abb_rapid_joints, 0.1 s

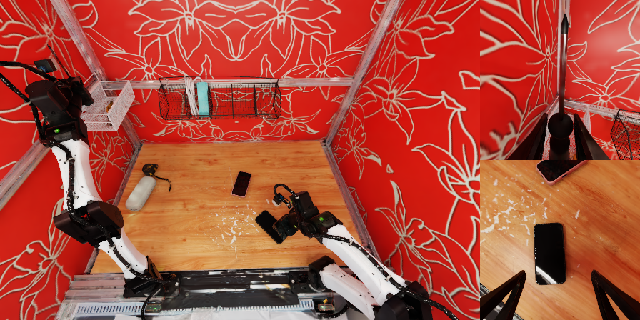R joints 23 52 34 -42 -6 -13, 204 -198 93, 42 29 -86, 60 -80 3, 93. L joints 25 107 128 -14 6 0, 495 519 543, 94 32 14, 32 -95 0, 37. Camera -131 -14 866, 65 -1 -76, -2 -100 0
T_ROB_R: MoveAbsJ [22.8,51.9,33.6,-41.9,-5.9,-13.5], vmax, fine, tool0;
T_ROB_R: g_MoveTo 93.4;
T_ROB_L: MoveAbsJ [25.0,107.1,128.1,-13.7,6.4,0.0], vmax, fine, tool0;
T_ROB_L: g_MoveTo 36.7;

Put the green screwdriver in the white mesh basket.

T_ROB_R: MoveAbsJ [26.6,54.2,34.8,-46.2,-5.3,-12.4], vmax, fine, tool0;
T_ROB_L: MoveAbsJ [26.3,113.9,136.7,-17.2,4.5,1.2], vmax, fine, tool0;
T_ROB_L: g_MoveTo 0.0;
